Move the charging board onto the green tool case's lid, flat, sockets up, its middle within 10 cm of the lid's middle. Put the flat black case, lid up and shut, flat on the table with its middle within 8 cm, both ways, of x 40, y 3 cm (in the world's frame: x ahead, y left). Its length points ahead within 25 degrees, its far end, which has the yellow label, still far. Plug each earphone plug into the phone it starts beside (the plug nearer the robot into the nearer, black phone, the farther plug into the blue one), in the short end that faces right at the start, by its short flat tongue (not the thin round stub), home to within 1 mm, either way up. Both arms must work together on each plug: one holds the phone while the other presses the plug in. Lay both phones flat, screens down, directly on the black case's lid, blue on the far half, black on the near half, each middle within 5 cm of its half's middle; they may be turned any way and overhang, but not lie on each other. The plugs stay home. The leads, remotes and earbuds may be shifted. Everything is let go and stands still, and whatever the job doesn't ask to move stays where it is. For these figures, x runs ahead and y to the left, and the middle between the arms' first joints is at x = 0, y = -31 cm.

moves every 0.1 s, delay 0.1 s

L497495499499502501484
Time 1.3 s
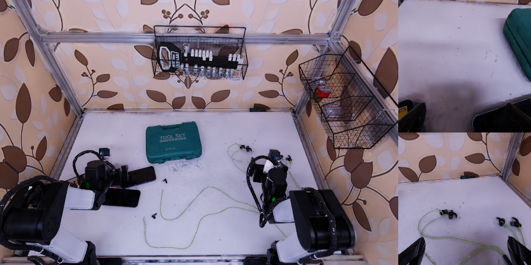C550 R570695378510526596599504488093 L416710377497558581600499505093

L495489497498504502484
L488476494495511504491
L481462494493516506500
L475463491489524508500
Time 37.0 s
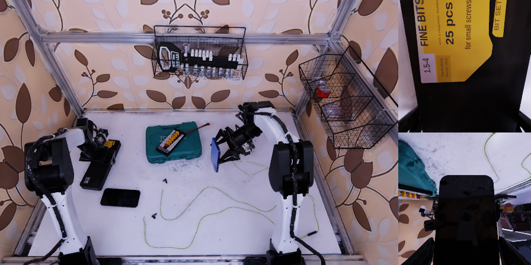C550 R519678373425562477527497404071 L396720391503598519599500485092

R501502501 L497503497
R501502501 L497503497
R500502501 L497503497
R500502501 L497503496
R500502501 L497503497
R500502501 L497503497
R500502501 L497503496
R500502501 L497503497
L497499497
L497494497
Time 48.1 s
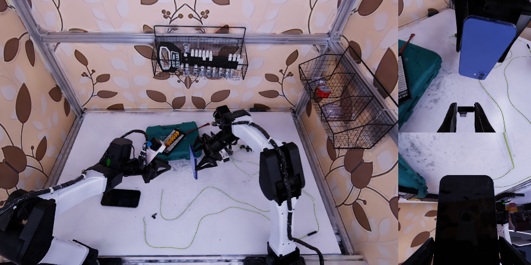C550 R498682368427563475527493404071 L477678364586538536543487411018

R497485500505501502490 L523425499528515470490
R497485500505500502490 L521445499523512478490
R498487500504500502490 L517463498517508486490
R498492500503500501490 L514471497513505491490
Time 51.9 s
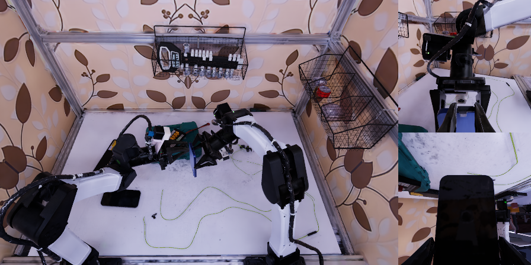C550 R498678368425563478526498403071 L494656366596499526526500404018

L508505507
L509506507
L509506507
L506507507
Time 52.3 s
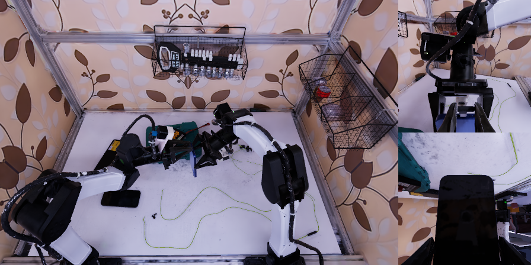C550 R498678368425563478526498403071 L497657367596499527527500404018

L504507506
L502506505
L501505504
L501504503
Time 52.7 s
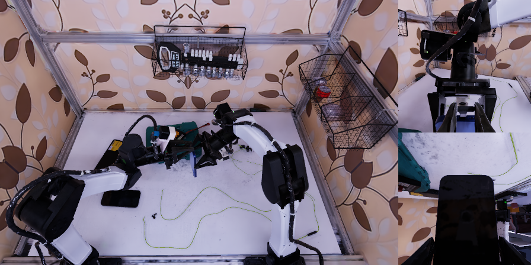C550 R498678368425563478526498403071 L497658368596499527527500404018

L501505503
L501505503
L501505503
L501503502
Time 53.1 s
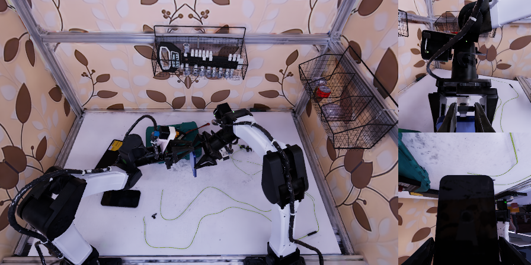C550 R498678368425563478526498403071 L497658368596499528528500404018

hold
hold
hold
hold
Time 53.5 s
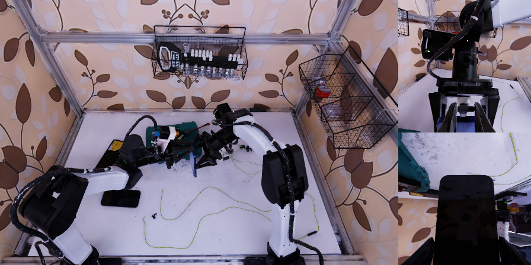C550 R498678368425563478526498404071 L497658368596498528528499404018

hold
L501504499
L502506498
L501508499
L500508499
L499509499
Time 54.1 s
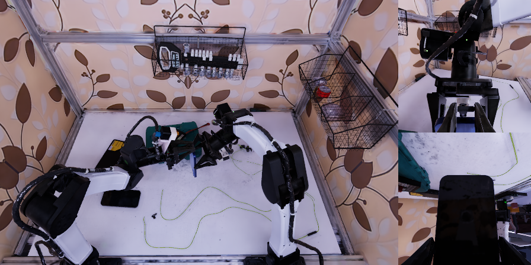C550 R498678368425563478526498404071 L498659368596498528528499404018

L499509499
L499508498
L498508498
L498507498
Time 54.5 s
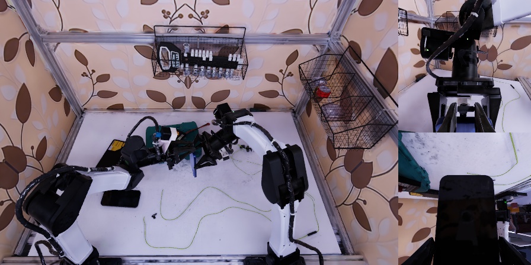C550 R498678368425563478526498404071 L498660369596497528528500404018

L498507498
L498508498
L498507498
L499506499
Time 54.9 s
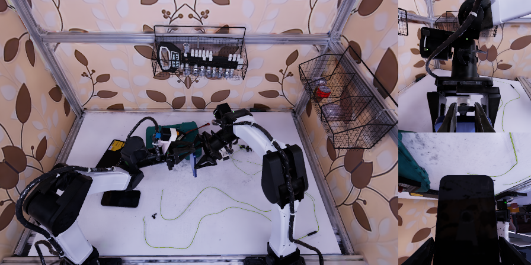C550 R498678368426563478526497403071 L498660368596497528528500404018

L499505499
R499498499 L500504500
R499498499 L500504500
R499497499 L500503500
R499497500 L500503500
R499497500 L500503500
R499497500 L500503500
R499497500 L500502500
R499497500 L500502500
R499497500 L500502500
R499497500 L500502500
R499497500 L500502500
R499497500
R499497500
R499497500 L500504500
R499497500 L500507500
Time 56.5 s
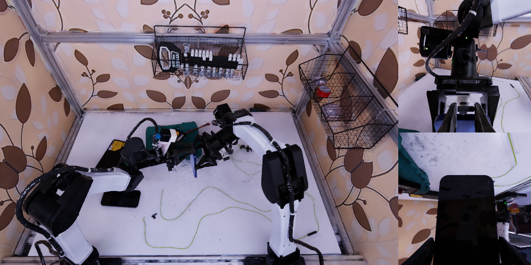C550 R498679368426564478526497403071 L498661368596497528528500404018

R499497500 L500510500
R499497500 L500512500
R499498500 L500515500
R499498500 L500517500
R499498500 L500518501
R499498500 L500520502497500502490
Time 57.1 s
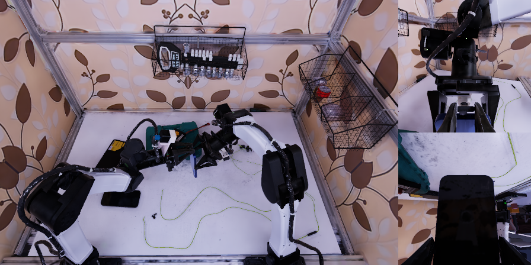C550 R498679368426564478526497403071 L498661368596495528528502404018

R500498500 L501522501496500503490
R499498500 L501523499496500503490
R499498500 L501523500495500503490
R499498500 L501524501495500504490
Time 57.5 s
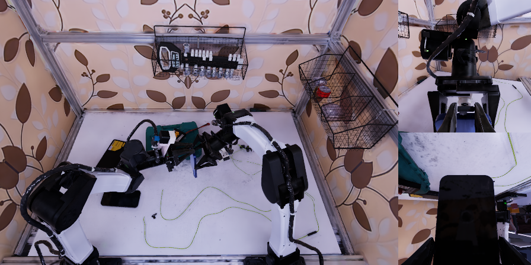C550 R498679368426564478526497403071 L498661368596494529529503404018

R499498500 L502524501494501504490
R499498500 L501524501494501504490
R499498500 L502524501494501504490
R499498500 L501523501494501504490
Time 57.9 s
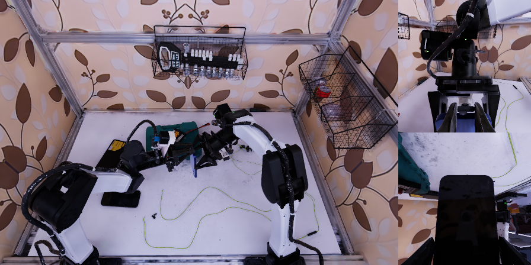C550 R498679368426564478526497403071 L498661368596493528529504404018

R500498500 L501523501493501504490
R500498499 L501522501493500504490
R499497499 L501521501493500504490
R499497499 L501520501493500504490
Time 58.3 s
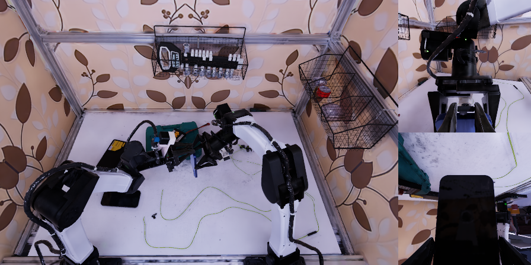C550 R498679368427564479526497403071 L498662368596492528529505404018

R499497499 L501520500493500504490
R499497499 L501521500493500505490
R499497499 L501520500493501505490
R499497499 L501521500493501505490
R499497499 L501520500493501504490
R499497499 L501520501493500504490
R499497499 L500520501493500504490
R499497499 L501520501493500504490
R499495499 L501520500493500504490
R499493499 L501520501493500504490
R498491499 L501520500493500504490
R498489500 L501520500493500504490
R498488500 L501520500493500504490
R497486501 L501520501493500504490
R497487501 L501520501493500505490
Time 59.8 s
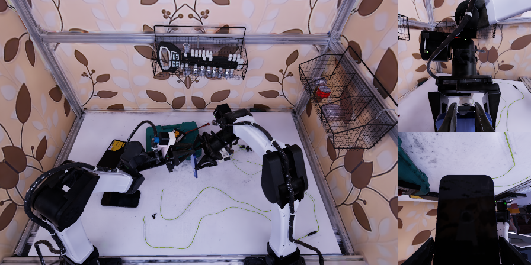C550 R498679368427564478526496403071 L498661368596492528528505404018

R497488501 L501521501492500505490
R497490501 L501521501492500505490
R497490501 L501521501492500505490
R497489501 L501521501492500505490
R497490501 L501521501492500505490
R497490501 L501521501492500505490
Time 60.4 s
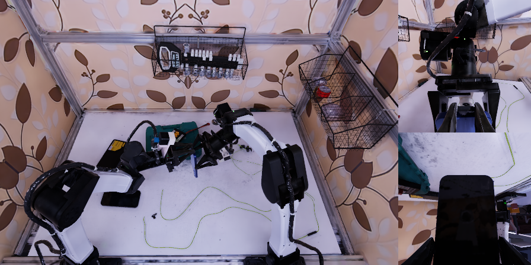C550 R498678368427564478526496403071 L498661368596491528528506404018

R497492501 L501523501491500505490
R497493500 L501524501491500506490
R498495500 L501526501490501506490
R498496500 L501527501490501506490
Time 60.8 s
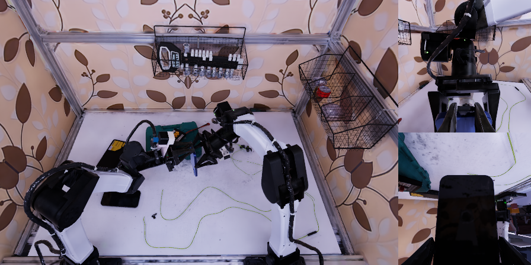C550 R498677368427564478526497403071 L498660368595490528529507405018

R498496500 L501527501490500506490
R498496500 L501527502490500506490
R498497499 L501527501490500507490
R498497499 L501528501489501507490
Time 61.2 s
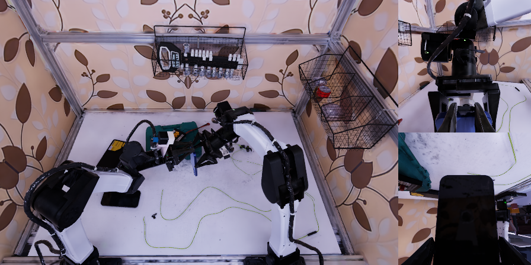C550 R498677368426564479526498403071 L498659368595489528529507405018

R498498499 L501528501489501507490
R498498499 L501528501489501507490
R499498499 L501528501489501507490
R499498499 L501528501489501507490
R499498499 L501528501489501507490
R499498499 L501528501489501507490
R499498499 L501528501489501507490
R499498499 L501528501489501507490
R499498499 L501516501489501507490
R499498499 L501504501489501507490
R499498499 L501499501490501507490
L501496500492501505490
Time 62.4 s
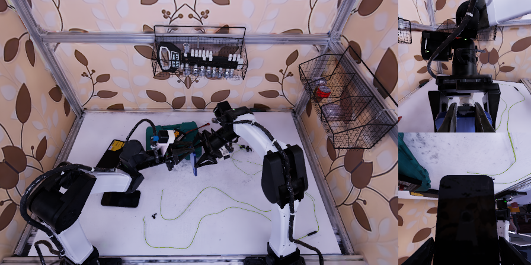C550 R498676368425563478526497403071 L497658368595493529529504405018

L501498500494501504490
R501504500 L501501500496501503490
R501505500 L501502500497501502517
R502505500 L501501500498501502517
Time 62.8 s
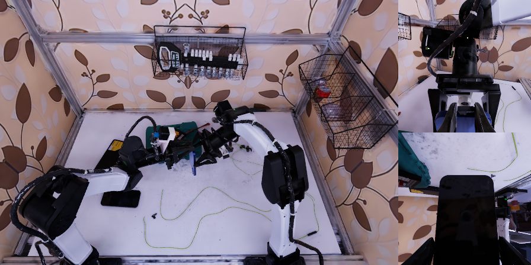C550 R498675368425562478526497403071 L497658368596496529529501404020

R502505500 L501501500498501502514
R502505501 L503502497498502502500
R502505501 L503502497498502501500
R502505501 L503501497
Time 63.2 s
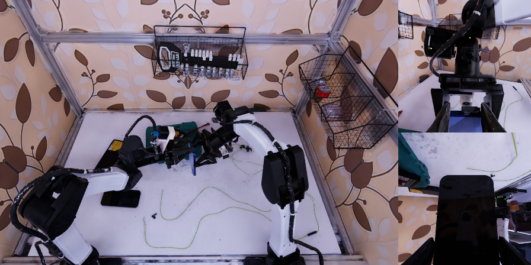C550 R497675368425562478526497404071 L497658369595496530530501405033

R502505501 L503499497
R502505501 L502497497
R502505501 L502495497
R502505501 L502494497
R502505501 L502494497
R502504501 L502494497
R502504501 L502493497
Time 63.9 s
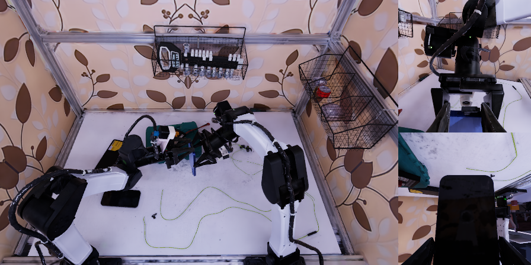C550 R497675368425562478526497403071 L497658369595498530530500405034

R502503501 L502492497
R501503501 L502492497
R501502501 L502492497
R501502501 L502492497
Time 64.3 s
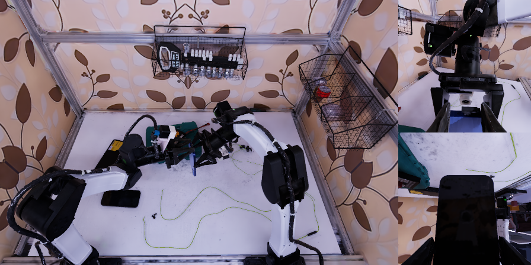C550 R498675368425563478526497403071 L497658369595500530530498405034

R501502501 L502492497
L501493497
L501493497
L501493497
L501493497
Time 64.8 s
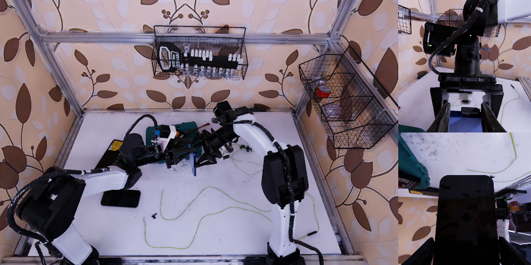C550 R498675368425563478526497403071 L497658369596500530530498404034

L501494498
L500494499
L500495500
L499495500
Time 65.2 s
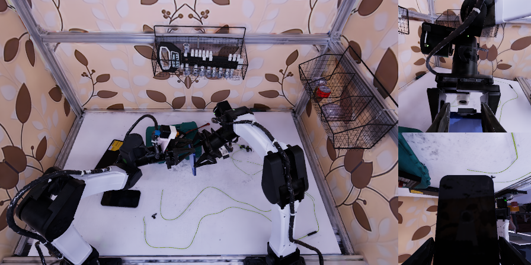C550 R497675368425563479526498404071 L498658368596500528528498404034

R501502500 L499495501
R501502500 L499495501
R501502500 L499496501
R501502500 L499496501
R501502500 L499496501
R501502500 L499496501
L499496501
R501502499 L499496501
R501502499 L499496501
R501502500 L499496501
R501502500 L499496501
R501502500 L499497501
R501502499 L499497501
L500497501
L500498501
hold
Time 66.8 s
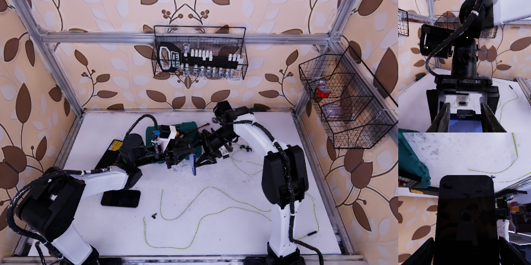C550 R497675368425563479526498404071 L498657368596499528528499404034

hold
L500499501500499500476
L500499501500500500476
L500499500501500500486
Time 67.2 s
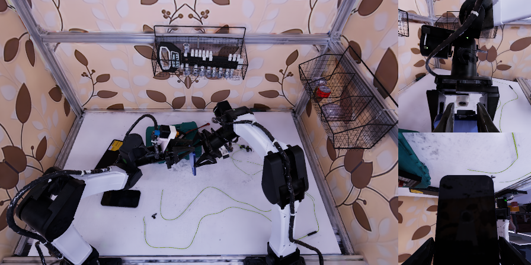C550 R497675368425563479526498404071 L498657368596499528528499404018

L500499500500500500492
L500499500500500500492
L500499500500500500492
L500502500
L500505500
L500508501
L501511501
L501511501
L501513501
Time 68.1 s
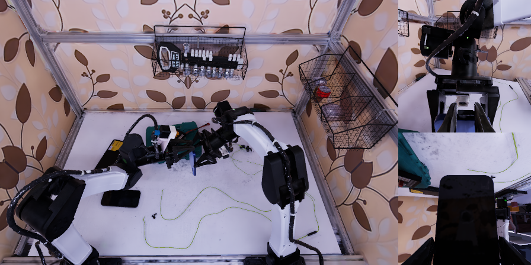C550 R498675368425563479526498403071 L498657368596498528528499404018

L501515500
L501517500
L501518501
L501518501
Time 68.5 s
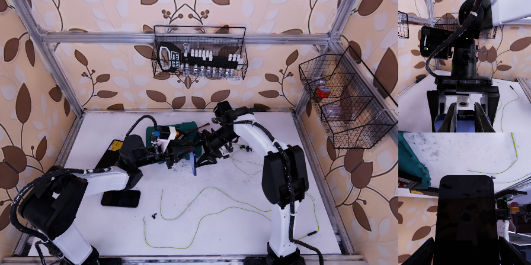C550 R498676368426563479526498403071 L498658368596497528528500404018

L501518501
L500518501497500502490
L500518501497500502490
L500518501497500502490
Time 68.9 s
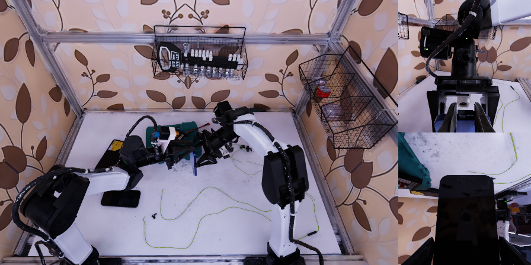C550 R498676368426564479526498403071 L498658368596496528528501404018

L501518501497500502490
R499499500 L500517501496500503490
R498498500 L500516501496499503490
R498497499 L500515500495499503490
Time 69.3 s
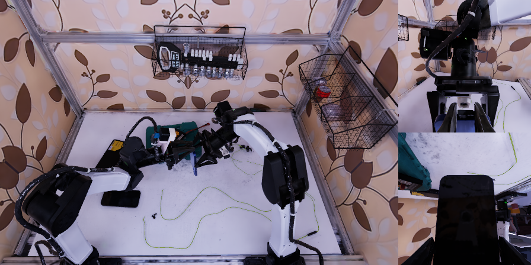C550 R498676368426564479526498403071 L498658368596495527528503404018

R498497500 L500515501495499503490
R498497500 L500515501495499503490
R498497501 L500514501495500504490
R498497501 L500514501495500504490
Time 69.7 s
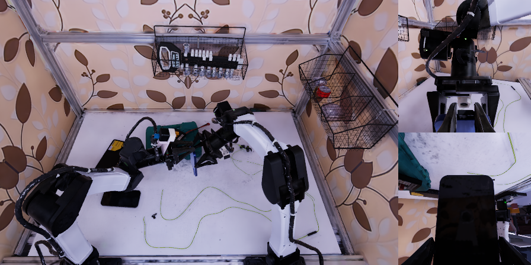C550 R498676368426564479526498403071 L498658368596494528528503404018

R498497501 L500513501495500503490
R498497501 L500512501495500503490
R498496501 L500511501495500503490
R498495501 L500510501496500502490
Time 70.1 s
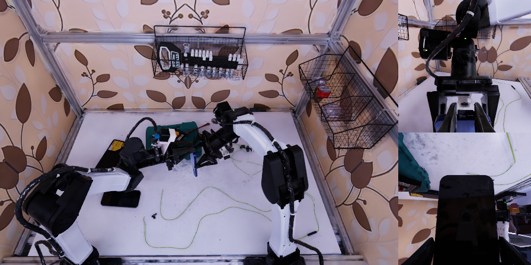C550 R498677368427564478526497403071 L498659368596495528528503404018

R498495501 L500509501496500502490
R498494501 L500509501496500502490
R498494501 L500509501496500502490
R498494500 L500509501496500502490
R498494500 L500509501496500502490
R498495500 L500509501496500502490
R498495500 L500509501496500502490
R498495500 L500509501496500502490
R498495500 L500509501496500502490
R498495500 L500509501496500502490
R498495500 L500512501496500502490
R498495500 L501515501496500502490
R498495500 L501515501496500502490
R498495500 L501517501496500502490
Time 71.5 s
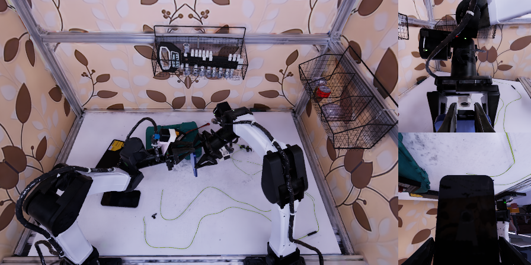C550 R498677368427564478526497403071 L498659368596495528528503404018

R498495500 L501518501496500503490
R498496500 L501519501495500503490
R498496500 L501521501494500503490
R499496499 L501521501494500503490
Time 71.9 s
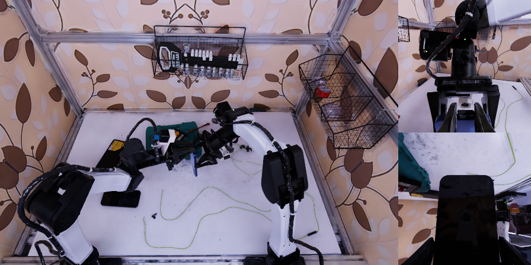C550 R498677368427564478526497403071 L498659368596493528528505404018

R499496499 L501521501493500504490
R499497499 L501521501493500504490
R499497499 L501521501492500504490
R499497499 L501521501492500504490
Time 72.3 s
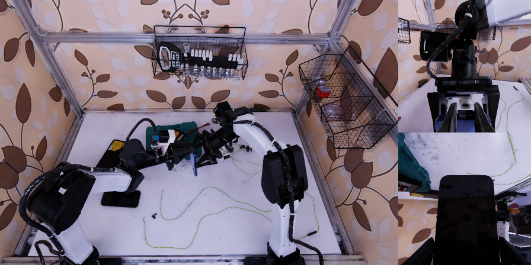C550 R498677368427564479526497403071 L498659368596492528529506404018

R499497499 L501521501492501505490
R499497498 L501522500492501505490
R499497498 L502522500492501505490
R499497499 L501522500492501505490
R499497499 L501522500492501505490
R499497499 L501522500492501505490
R499497499 L501522500492501505490
R499498499 L502522500492501505490
R499498499 L502522500492501505490
R499498499 L500500500500500500490
R499498499
R499498499
R499499498 L500502500
R499500498 L501503500
R499500498 L501503499
R500500498 L500502500
R499500498 L500501500500500500490
R499500498 L500500500
hold
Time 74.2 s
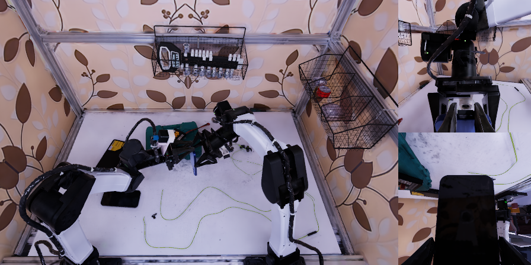C550 R498676368426564479526498403071 L498658368595491529529507405018

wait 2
R500501498
R500501498
R500501498
R500501498
R500502498
R500501498
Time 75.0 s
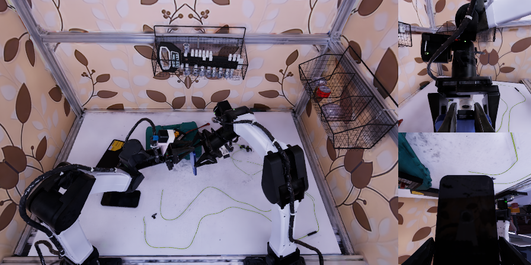C550 R498676368426564479526498403071 L498658368595491528529507405018

hold
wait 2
L500501500494501503490
L501502500490501506490
L500497500490501506490
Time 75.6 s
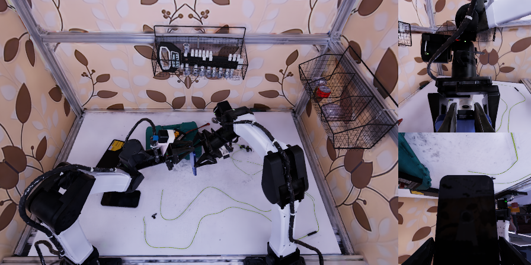C550 R498676368425563478526498403071 L498658368596492529529505404018

L500492500492501505490
R502502502 L500494500495501503490
R502504503 L500495501497501502490
R502504503 L500496501498501501540
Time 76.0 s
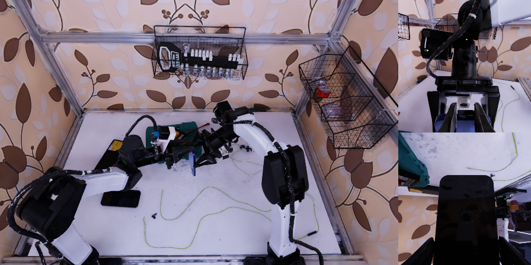C550 R497675367424562478526497404071 L498657368596498528528501404023

R502504503 L500496501499501500540
R502505504 L500494501500500499540
R502504504 L500493502500500499538
R502505505503500498490 L500491501500500498531
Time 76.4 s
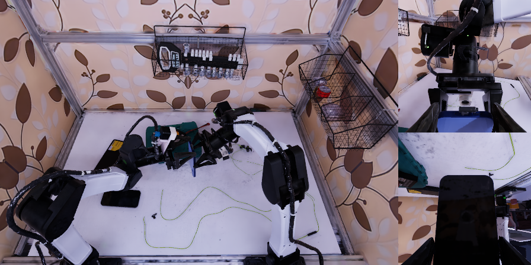C550 R496673366423559477527497404071 L498662368596505529529495405086

R504508506502501496490 L500483500504501496514
R507516507501502494490 L500470498509501493500
R507517507499502493490 L500469498511501493500
R507517506499502493490 L500469498511501494500
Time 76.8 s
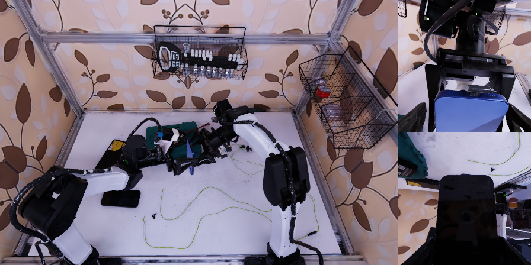C550 R496671366422559478528500404071 L498664368596507529529492405092

R507517505498502494490 L500471499512500493500
R505515503497502495490 L501474500512500493500
R503513502497501496490 L502483502512499493500
R502511500497500497490 L502495503509498494500
